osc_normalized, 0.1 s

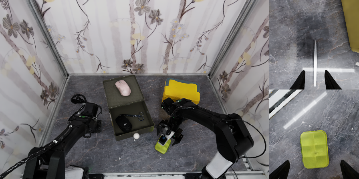R 197 -123 70, -30 23 -93, 63 78 -1, 89. L 266 275 61, 34 2 -94, 3 -100 -1, 31. Camera -119 61 886, 63 -1 -78, -1 -100 1

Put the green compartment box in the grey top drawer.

[0.007, -0.001, -0.074, 0.005, -0.010, 0.000, -0.88, -0.002, -0.003, -0.056, -0.002, 0.001, -0.012, 0.37]
